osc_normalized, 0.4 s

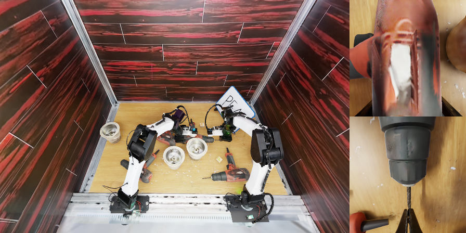R 358 -238 48, 2 12 -99, 99 -11 1, 4. L 380 -2 34, 3 -45 -89, -99 11 -9, 67. Camera -134 62 897, 63 0 -78, 0 -100 -1

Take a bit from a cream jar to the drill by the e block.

[-0.007, -0.030, -0.008, -0.028, 0.008, -0.003, 1.00, 0.006, 0.021, -0.005, 0.026, 0.002, 0.001, 0.43]
